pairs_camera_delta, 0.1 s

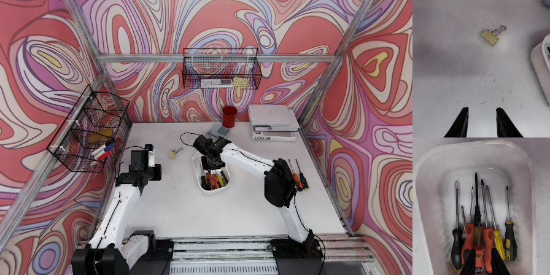R 29 142 915, -3 38 92, 99 -13 9, 17. L -232 145 834, 1 1 100, 100 -1 -1, 30. Camera 898, 0 -64 -77

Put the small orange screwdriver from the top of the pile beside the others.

R: position x=-5 y=+14 z=+8 rotation rx=+0.0 ry=-0.1 rz=+0.7 grip=+1 | L: position x=+0 y=+0 z=+0 rotation rx=+0.1 ry=+0.0 rz=+0.0 grip=-1
